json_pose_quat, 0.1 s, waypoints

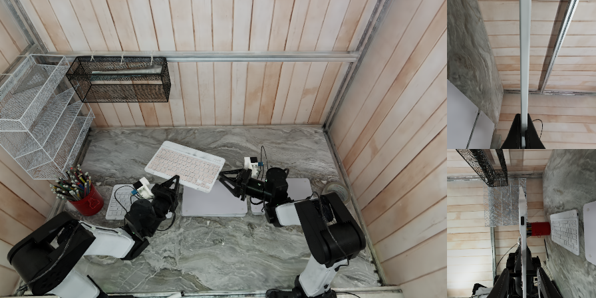R 348 -70 183, 41 91 -4, -4 -2 -100, 29. L 347 85 179, 92 -39 -2, 2 1 100, 5. Camera -119 -60 908, 63 -2 -78, -2 -100 0
{"right": {"position": [0.348, -0.070, 0.183], "rotation": [0.680, -0.701, 0.164, -0.137], "gripper": 0.029}, "left": {"position": [0.347, 0.085, 0.179], "rotation": [0.588, 0.591, 0.400, 0.381], "gripper": 0.005}}

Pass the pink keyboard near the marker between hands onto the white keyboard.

{"right": {"position": [0.336, -0.083, 0.184], "rotation": [0.686, -0.701, 0.145, -0.130], "gripper": 0.030}, "left": {"position": [0.349, 0.095, 0.190], "rotation": [0.525, 0.636, 0.344, 0.449], "gripper": 0.001}}
